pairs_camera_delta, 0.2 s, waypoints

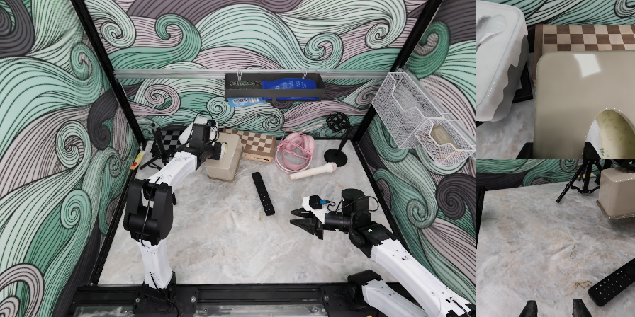R 183 191 744, -90 1 43, 29 -73 63, 28. L -99 -44 957, 21 -14 97, 97 17 -19, 35. Camera 878, 0 -65 -76

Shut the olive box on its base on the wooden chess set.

R: rotation rx=+0.0 ry=+0.0 rz=+0.1 | L: position x=+16 y=-35 z=+29 rotation rx=+2.1 ry=+1.9 rz=+1.2 grip=-35
